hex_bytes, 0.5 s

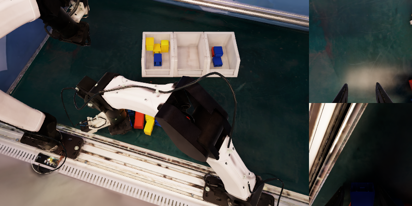R -118 681 248, 1 100 0, -28 1 96, 47. L -250 547 505, 11 94 32, 96 -1 -29, 41. Camera 699, -1 90 44, 100 1 0

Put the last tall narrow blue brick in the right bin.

7E67DD73A8067DE800FFF800800800800800800958
